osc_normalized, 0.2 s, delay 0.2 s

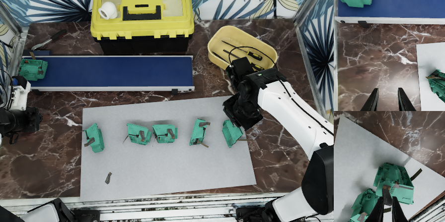R 282 -212 106, 0 0 -100, -82 -57 1, 13. L 288 393 143, 42 -1 -91, 0 -100 1, 31. Camera -4 6 871, 39 -1 -92, -2 -100 0

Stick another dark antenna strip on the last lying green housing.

[0.007, -0.003, -0.031, 0.000, 0.000, 0.000, 0.80, 0.000, 0.000, 0.000, 0.000, 0.000, 0.000, 0.33]
